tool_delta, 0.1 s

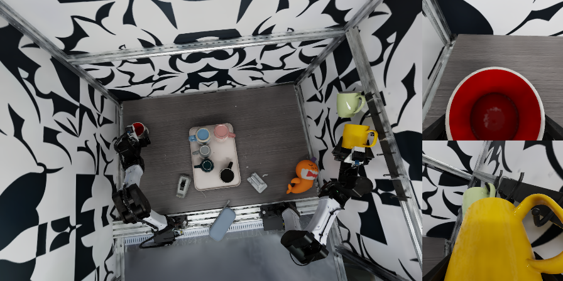R 584 721 140, 23 -11 97, 86 -43 -26, 81. L -414 1023 244, -13 51 85, 99 1 15, 93. Camera 1088, 1 98 19, 100 -1 0

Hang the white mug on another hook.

R499506503500503498481 L504499513501502498501
